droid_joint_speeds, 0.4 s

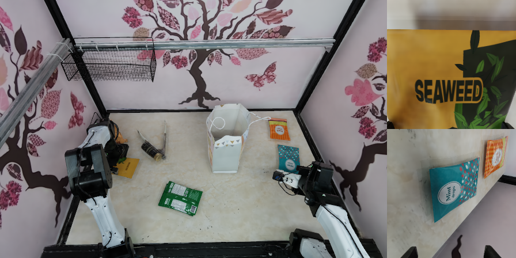R joints -14 48 24 -17 1 -90, 264 -376 113, 72 -20 -66, 64 -17 75, 59. L joints 14 117 89 -62 1 -63, 369 396 53, -1 -1 -100, 98 -22 -1, 89. Camera -129 63 884, 64 -1 -76, -2 -100 0

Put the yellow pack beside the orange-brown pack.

[0.00, 0.00, 0.00, 0.00, 0.00, 0.00, 0.36, 0.00, 0.00, 0.01, 0.00, 0.00, 0.00, 0.07]
